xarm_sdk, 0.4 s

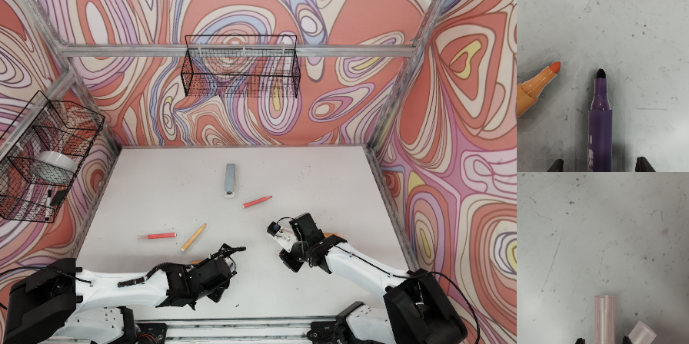R 225 -140 42, 31 39 -87, 79 -61 0, 23. L 157 62 23, 43 -27 -86, -53 -85 0, 41. Camera -120 -54 878, 63 -1 -77, -1 -100 0
right.set_servo_cartesian([225.5, -140.4, 42.2, 179.8, -30.1, 52.4])
right.set_gripper_position(216)
left.set_servo_cartesian([156.6, 61.5, 23.4, -179.7, -30.6, -32.3])
left.set_gripper_position(384)

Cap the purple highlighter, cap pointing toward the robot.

right.set_servo_cartesian([229.3, -137.3, 32.9, 179.0, -30.2, 52.7])
right.set_gripper_position(210)
left.set_servo_cartesian([153.6, 63.1, 15.3, -180.0, -29.0, -33.3])
left.set_gripper_position(395)
